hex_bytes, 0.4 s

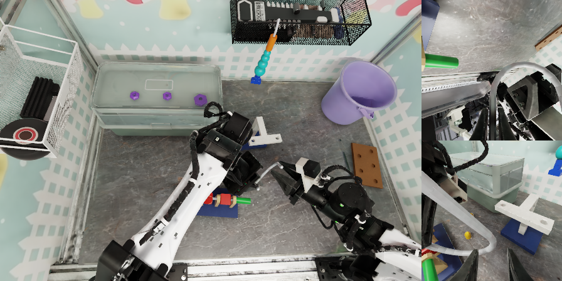R 239 577 166, -69 26 67, 70 2 72, 32. L 164 559 118, 68 70 -21, 66 -46 59, 7. Camera 750, 6 91 40, 100 -7 0

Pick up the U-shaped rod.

7FE7FC86F8037F27FBA6A800800800800800800FFF
